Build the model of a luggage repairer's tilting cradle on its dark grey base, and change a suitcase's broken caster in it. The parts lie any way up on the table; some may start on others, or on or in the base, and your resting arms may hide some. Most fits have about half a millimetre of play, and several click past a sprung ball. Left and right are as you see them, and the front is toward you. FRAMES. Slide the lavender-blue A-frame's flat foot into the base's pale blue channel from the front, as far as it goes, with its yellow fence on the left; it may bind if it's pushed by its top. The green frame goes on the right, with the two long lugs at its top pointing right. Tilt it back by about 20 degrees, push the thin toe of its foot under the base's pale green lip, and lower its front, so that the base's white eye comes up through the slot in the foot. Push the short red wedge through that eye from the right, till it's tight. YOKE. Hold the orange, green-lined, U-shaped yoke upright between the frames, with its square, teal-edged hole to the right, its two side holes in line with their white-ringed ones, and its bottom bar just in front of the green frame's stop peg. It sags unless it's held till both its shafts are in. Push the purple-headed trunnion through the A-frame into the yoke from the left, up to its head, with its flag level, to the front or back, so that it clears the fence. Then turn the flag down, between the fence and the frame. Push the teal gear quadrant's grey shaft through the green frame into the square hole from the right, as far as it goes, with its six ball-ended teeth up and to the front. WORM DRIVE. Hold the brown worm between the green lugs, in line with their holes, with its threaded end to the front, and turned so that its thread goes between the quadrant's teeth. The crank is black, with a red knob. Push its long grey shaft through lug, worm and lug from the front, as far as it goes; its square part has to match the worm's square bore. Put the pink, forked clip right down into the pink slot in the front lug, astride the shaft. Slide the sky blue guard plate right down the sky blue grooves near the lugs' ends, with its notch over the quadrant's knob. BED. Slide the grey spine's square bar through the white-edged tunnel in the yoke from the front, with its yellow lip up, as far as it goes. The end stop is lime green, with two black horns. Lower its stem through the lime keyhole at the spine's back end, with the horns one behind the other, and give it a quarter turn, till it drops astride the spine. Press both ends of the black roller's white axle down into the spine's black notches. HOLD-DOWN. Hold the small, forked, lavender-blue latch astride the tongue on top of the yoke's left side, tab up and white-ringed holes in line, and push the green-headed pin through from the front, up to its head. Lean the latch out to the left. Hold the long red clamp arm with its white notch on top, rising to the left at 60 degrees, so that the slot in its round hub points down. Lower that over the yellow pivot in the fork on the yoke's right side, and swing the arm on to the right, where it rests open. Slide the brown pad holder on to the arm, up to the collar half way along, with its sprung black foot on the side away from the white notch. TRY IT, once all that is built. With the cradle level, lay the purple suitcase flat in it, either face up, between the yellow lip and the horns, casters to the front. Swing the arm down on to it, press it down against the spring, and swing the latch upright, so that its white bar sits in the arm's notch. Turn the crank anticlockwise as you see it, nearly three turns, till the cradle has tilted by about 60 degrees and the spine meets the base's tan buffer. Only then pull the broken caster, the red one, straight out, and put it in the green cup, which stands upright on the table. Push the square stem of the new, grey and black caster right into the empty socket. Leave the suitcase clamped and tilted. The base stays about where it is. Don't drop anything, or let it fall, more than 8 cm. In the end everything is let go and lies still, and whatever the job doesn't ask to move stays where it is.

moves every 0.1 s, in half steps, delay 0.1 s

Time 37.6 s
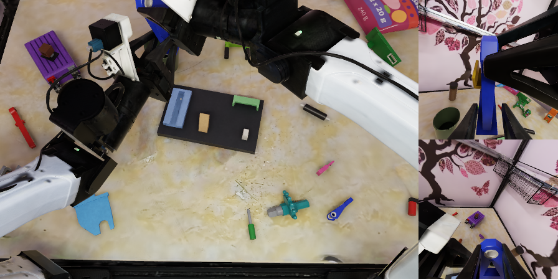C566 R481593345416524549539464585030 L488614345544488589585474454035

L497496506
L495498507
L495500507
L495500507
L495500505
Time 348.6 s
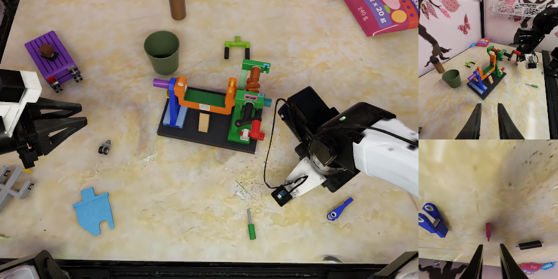C566 R558669305520596519442496582025 L454624312585528545547500412023

R501502494
R499502496
hold
hold
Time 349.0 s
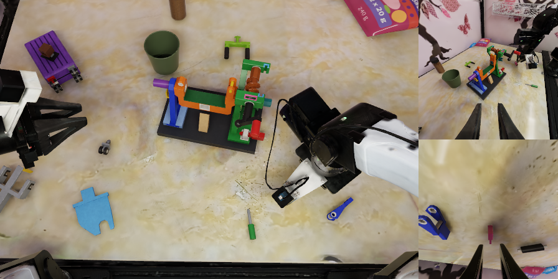C566 R558669304519597518442496582025 L454624312585528545547499412023

hold
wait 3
R501506504
R499512508502500500500
R501518508
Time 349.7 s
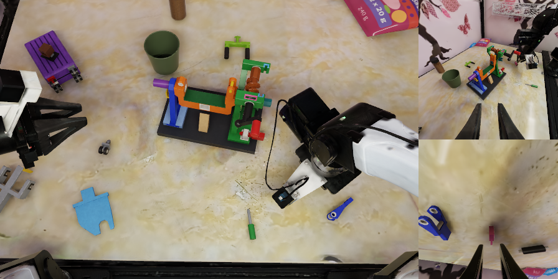C566 R559670304520597517442498582025 L454624312585528545547499412023

R501520510
R501520510
R502518514
R500516514
